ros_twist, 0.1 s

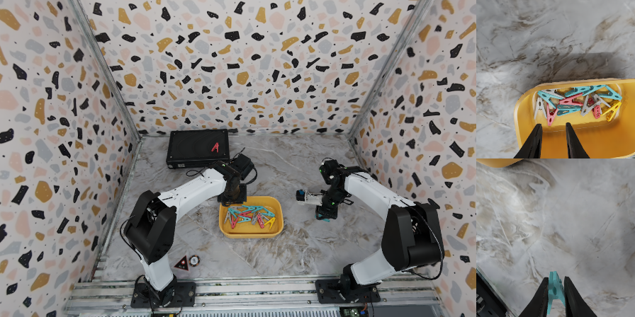R 244 -253 80, -6 11 -99, 93 -34 -9, 17. L 294 71 116, 23 -11 -97, -4 -99 10, 28. Camera -134 80 879, 64 -3 -77, -2 -100 2

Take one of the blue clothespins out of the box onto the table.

right_twist: {linear: {x: 0.015, y: -0.132, z: -0.070}, angular: {x: 0.01, y: -0.04, z: -0.15}}
right_gripper: {position: 0.012}
left_twist: {linear: {x: -0.099, y: -0.018, z: -0.031}, angular: {x: 0.08, y: 0.10, z: 0.04}}
left_gripper: {position: 0.029}
